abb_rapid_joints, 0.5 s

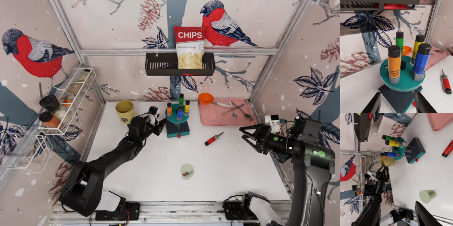R joints -21 53 78 -75 -57 31, 210 -237 358, 63 65 -43, -13 -46 -88, 46. L joints -23 79 43 26 13 2, 392 102 233, 80 -57 -20, -58 -81 0, 44. Camera -131 57 885, 65 0 -76, 0 -100 0
T_ROB_R: MoveAbsJ [-21.1,53.5,78.0,-75.3,-56.8,30.9], vmax, fine, tool0;
T_ROB_R: g_MoveTo 45.9;
T_ROB_L: MoveAbsJ [-22.6,79.3,42.9,25.9,13.5,2.3], vmax, fine, tool0;
T_ROB_L: g_MoveTo 43.7;

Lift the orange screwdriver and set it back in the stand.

T_ROB_R: g_MoveTo 45.8;
T_ROB_L: MoveAbsJ [-15.6,89.8,56.6,16.8,33.5,9.5], vmax, fine, tool0;
T_ROB_L: g_MoveTo 43.8;
